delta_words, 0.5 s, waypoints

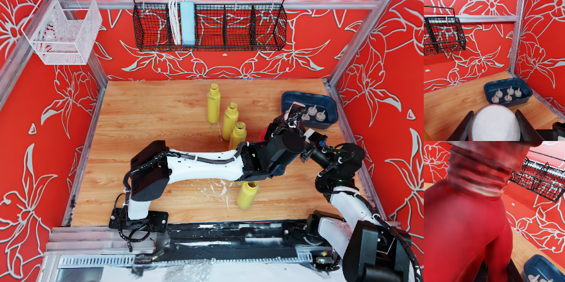R 288 660 428, -65 2 76, 70 -37 61, 15. L 244 559 415, 43 10 90, 90 -1 -43, 47. Camera 871, 1 86 51, 100 -1 0

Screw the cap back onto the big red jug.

R close 15 L down 9 away 2 ccw 1 tipleft 1 close 4
